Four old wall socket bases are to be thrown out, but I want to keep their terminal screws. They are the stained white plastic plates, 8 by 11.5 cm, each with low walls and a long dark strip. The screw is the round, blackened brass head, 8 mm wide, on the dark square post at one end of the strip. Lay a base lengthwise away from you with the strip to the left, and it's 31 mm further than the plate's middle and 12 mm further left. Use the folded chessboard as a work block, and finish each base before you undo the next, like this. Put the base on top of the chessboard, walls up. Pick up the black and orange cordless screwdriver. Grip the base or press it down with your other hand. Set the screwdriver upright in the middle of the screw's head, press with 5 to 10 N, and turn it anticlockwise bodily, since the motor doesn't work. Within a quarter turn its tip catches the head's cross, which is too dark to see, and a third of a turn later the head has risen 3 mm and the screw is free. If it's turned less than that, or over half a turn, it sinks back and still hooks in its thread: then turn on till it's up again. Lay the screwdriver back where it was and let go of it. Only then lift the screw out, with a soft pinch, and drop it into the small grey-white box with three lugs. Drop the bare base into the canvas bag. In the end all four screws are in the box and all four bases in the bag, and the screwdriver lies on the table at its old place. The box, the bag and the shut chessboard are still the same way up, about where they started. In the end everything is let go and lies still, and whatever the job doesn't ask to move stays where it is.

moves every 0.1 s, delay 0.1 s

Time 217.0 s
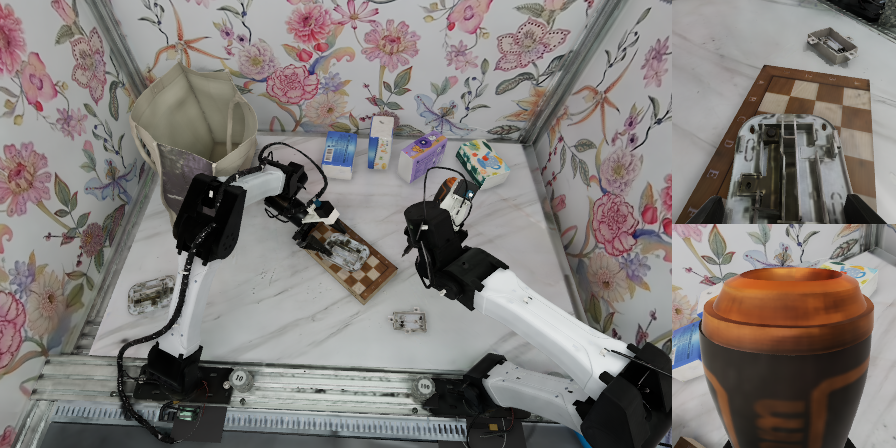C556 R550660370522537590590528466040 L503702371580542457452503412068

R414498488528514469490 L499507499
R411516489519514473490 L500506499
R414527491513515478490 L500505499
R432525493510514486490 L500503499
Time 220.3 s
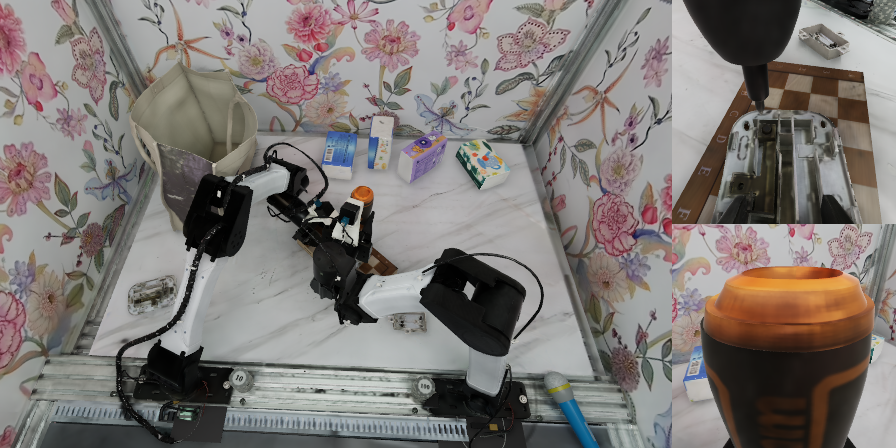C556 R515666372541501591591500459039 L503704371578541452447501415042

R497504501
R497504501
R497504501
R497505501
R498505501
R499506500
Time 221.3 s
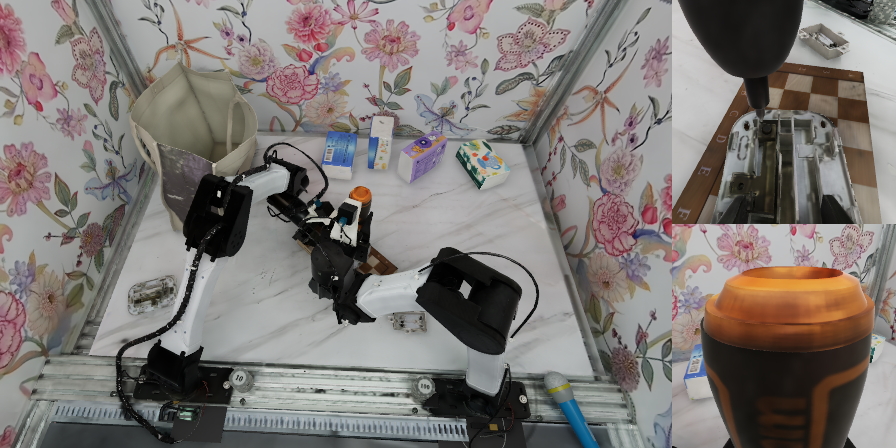C556 R514666373541502591591500459039 L503704371578541452447501415042

hold
R499500499
R498500498
R498501498
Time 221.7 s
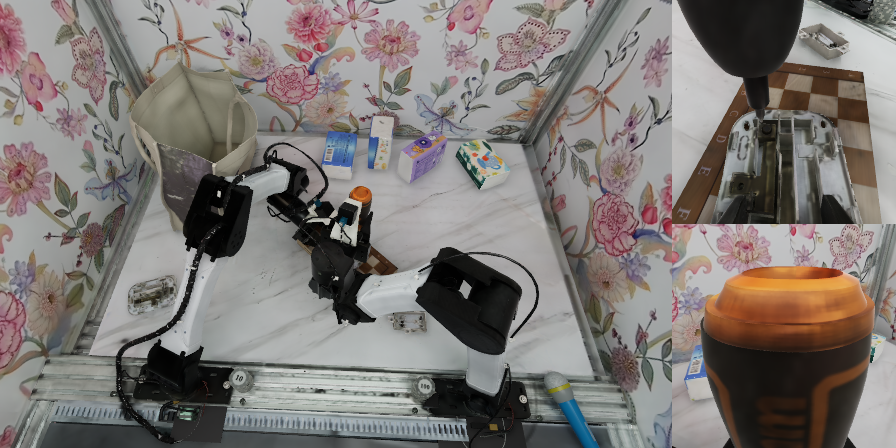C556 R514666373541501591591500459039 L503704371578541452447501415042

R498500498
R498500498
R499499499
R499499499
hold
R498502499499500498490
R498504499
R498507499499500497490
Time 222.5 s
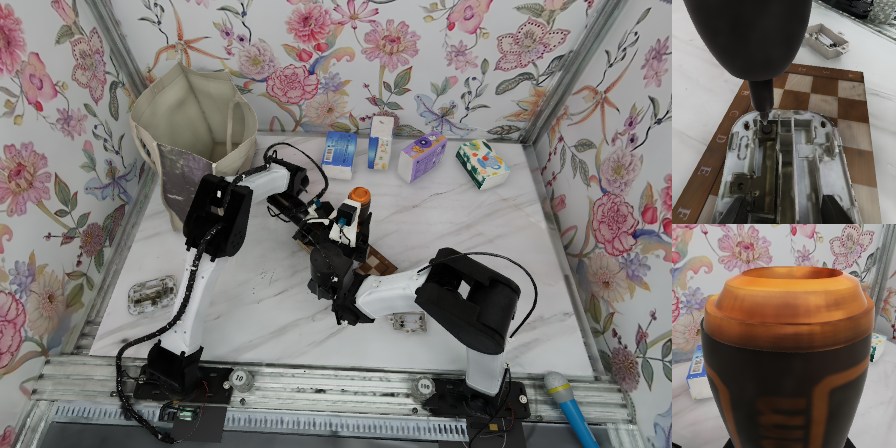C556 R513667372540501591591500460039 L503704371578541452447501415042

R498510500498501496490
R499511501498501496490
R499511501498500495490
R500506501499500497490
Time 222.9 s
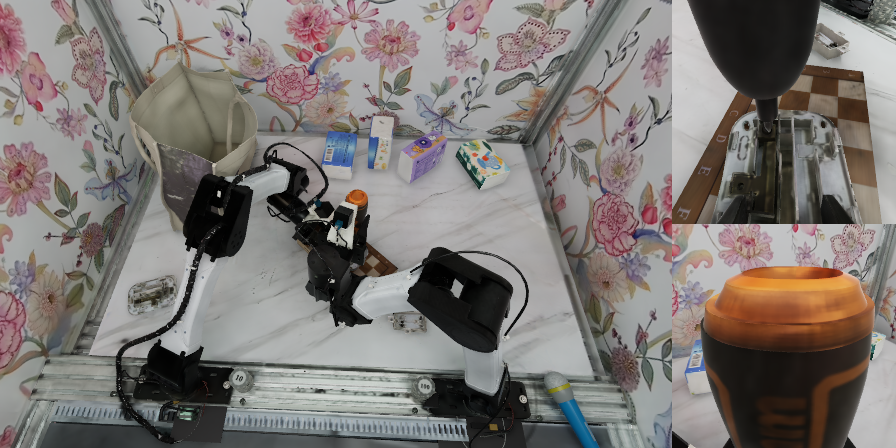C556 R513669372541502591591499459039 L503704371578541452447501415042

R500504500499500497490
R501504500499500497490
R501504500498499497490
R501504500498499497490
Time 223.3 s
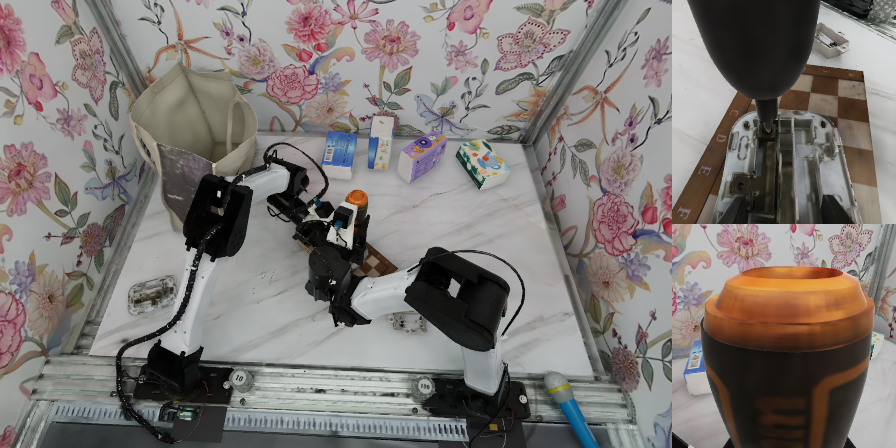C556 R513669372542501591591499458039 L503704371578541452447501415042

R501504500498499497490
R501504500498499497490
R501504500499499497490
R501504500499499497490
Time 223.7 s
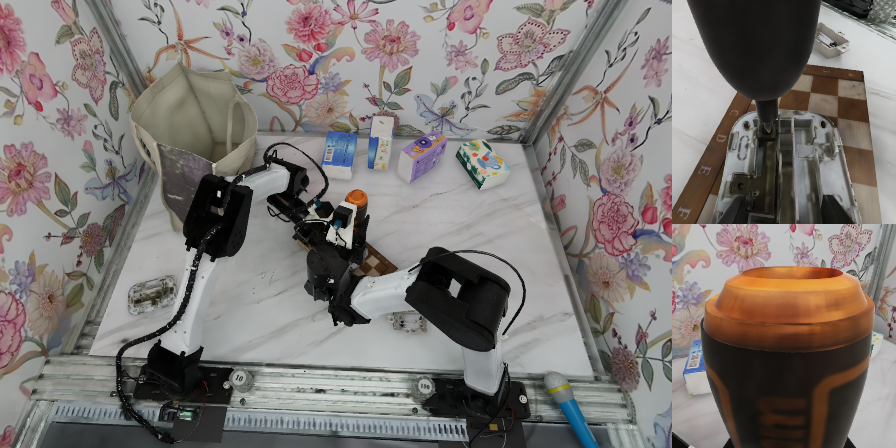C556 R513669372542502591591498458039 L503704371578541452447501415042

R501504500499499497490
R502504500
R502504500
R502504500
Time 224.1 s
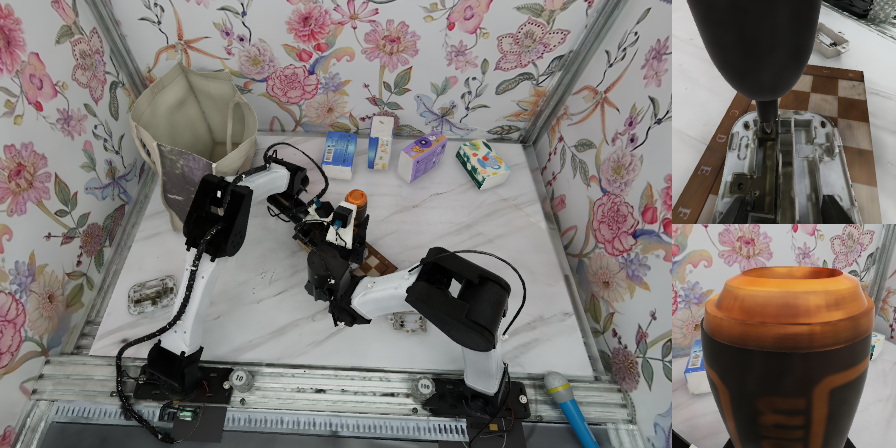C556 R512669372541501591591498459039 L503704371578541452447501415042

R502504500
R501504500
R501504500
R501504500
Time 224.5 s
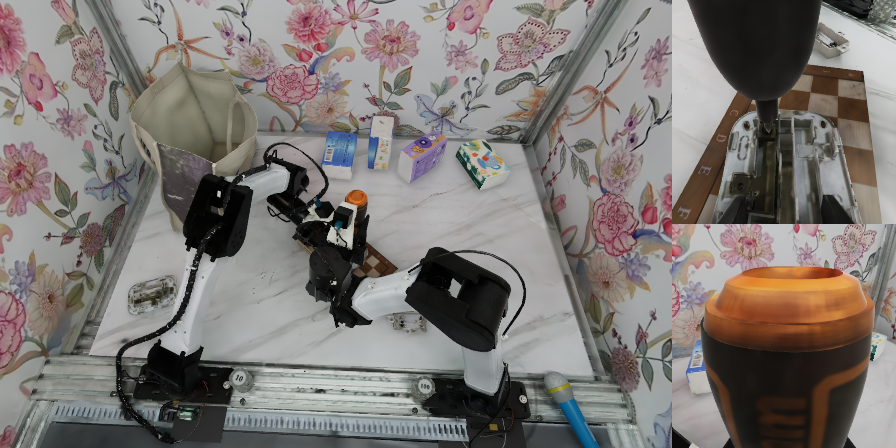C556 R512669372540501592592498460039 L503704371578541452447501415042

R501504500
R500496500500499501490
R499488500502498504490
R503489499501497504490
R507491499501496503490
R506493499501497503490
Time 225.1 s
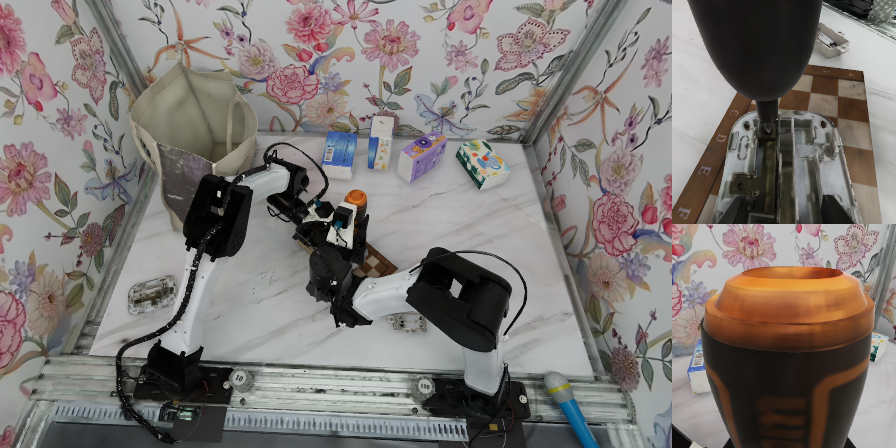C556 R512669372538501592592498462039 L503704371578541452447501415042

R503494500501498503490
R502493500501500503490
R503493500501500503490
R503493500501500503490
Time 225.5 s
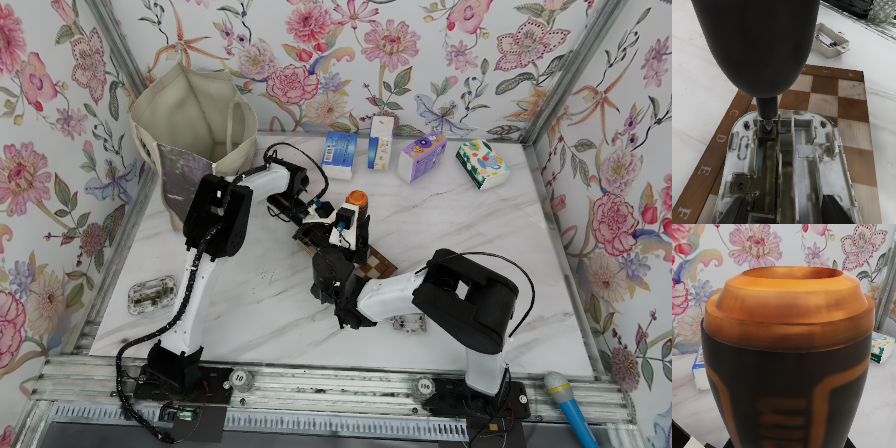C556 R513669372536502593593497464039 L503704371578541452447501415042

R503493500501500503490
R503493500501500503490
R502492499501500503490
R502493499
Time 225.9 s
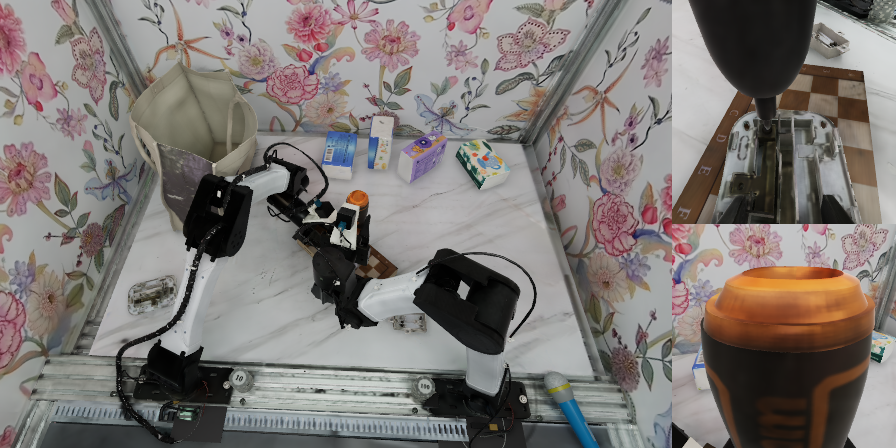C556 R513669372535502593594498465039 L503704371578541452447501415042

R501493499
R501493499
R501493499
R501494500502501502490
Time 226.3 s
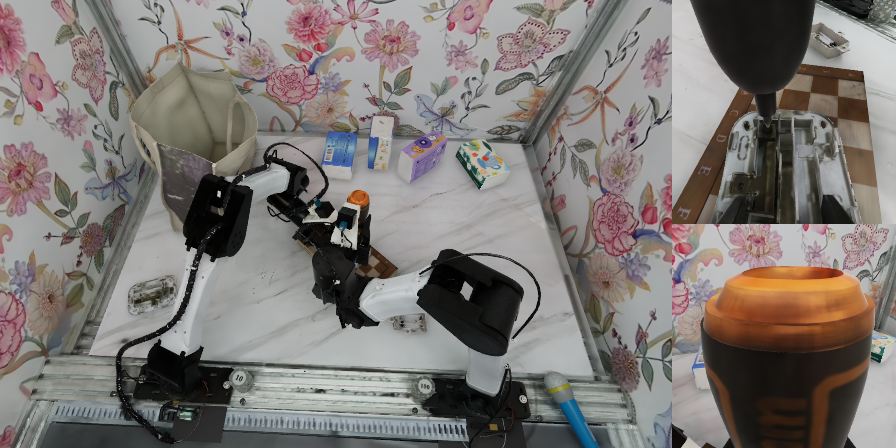C556 R513669372536502593593498464039 L503704371578541452447501415042

R500495500502501502490
R499495500502500503490
R498498500501500503490
R498499501
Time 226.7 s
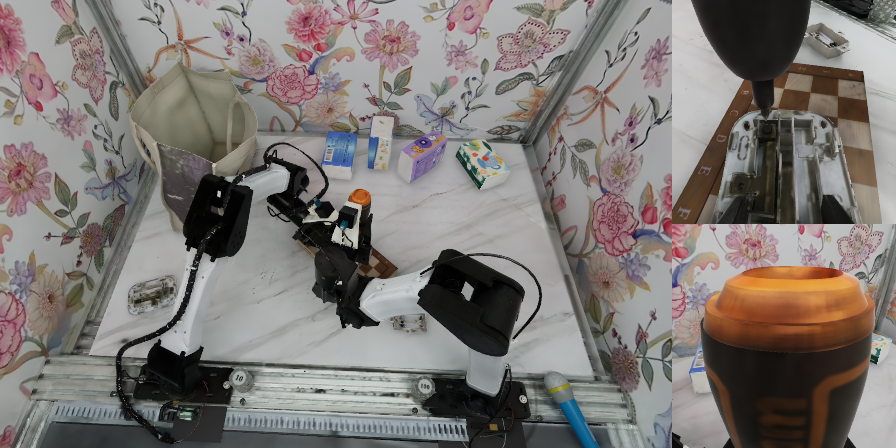C556 R514667372537501593593498463039 L503704371578541452447501415042

R498500501
R498499501
R498499501
R498499501
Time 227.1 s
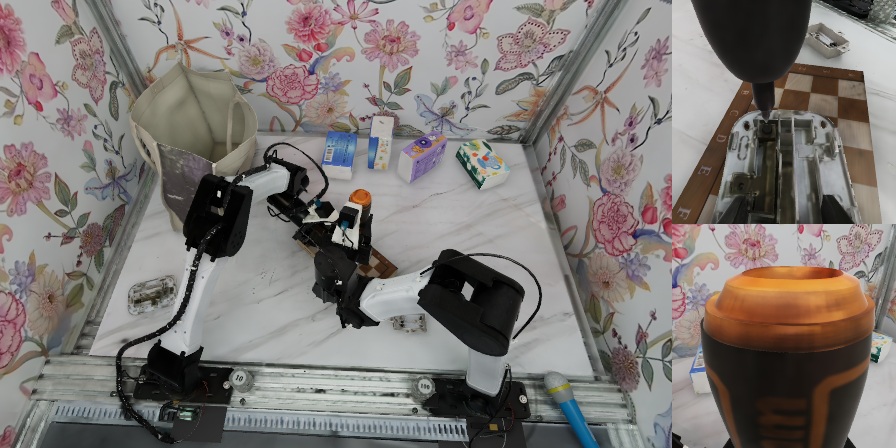C556 R514668372537502593593499463039 L503704371578541452447501415042

R498498501
R498498501
R498497501
R499498501
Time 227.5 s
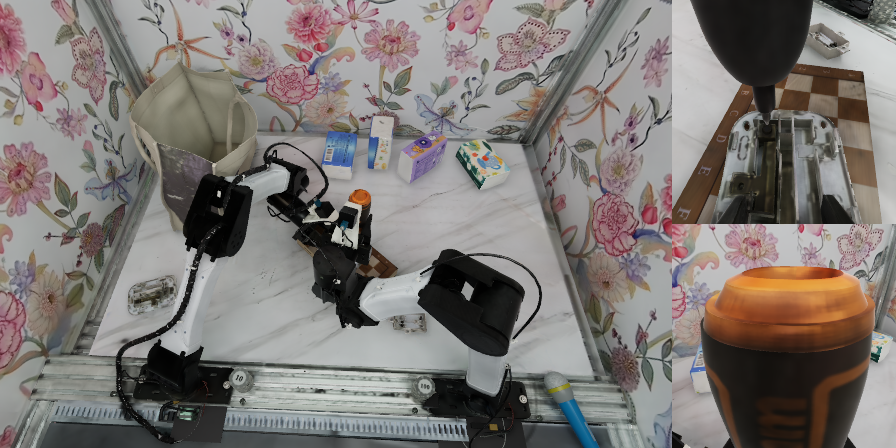C556 R514668372537502593593499463039 L503704371578541452447501415042

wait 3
R499503500500500499490
R499507500499500498490
R498510501499500497490
R498514501499500496490
R498512501499500496490
